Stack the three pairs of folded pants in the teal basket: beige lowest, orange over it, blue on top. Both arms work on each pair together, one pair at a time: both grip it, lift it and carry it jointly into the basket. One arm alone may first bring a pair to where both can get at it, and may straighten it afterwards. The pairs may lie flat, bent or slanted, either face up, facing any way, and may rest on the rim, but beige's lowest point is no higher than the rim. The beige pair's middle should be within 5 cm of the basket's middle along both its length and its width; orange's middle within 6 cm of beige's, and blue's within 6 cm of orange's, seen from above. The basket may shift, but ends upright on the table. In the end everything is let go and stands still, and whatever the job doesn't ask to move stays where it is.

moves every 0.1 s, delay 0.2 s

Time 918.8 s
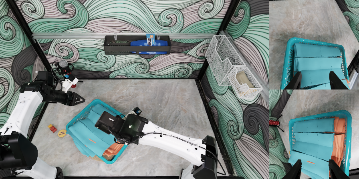C549 R476662330479579558567554450050 L426662367567567533572454448049

done
